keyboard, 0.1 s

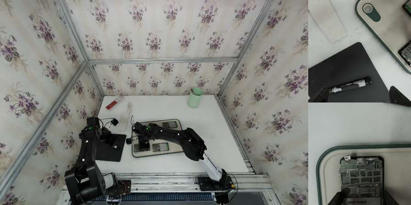R -102 865 356, -33 94 -4, -12 0 99, 50. L -278 772 387, 27 87 41, 83 0 -55, 78. Camera 899, -1 75 67, 100 1 0

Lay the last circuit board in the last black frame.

R> a1 w1 x5 L> x1
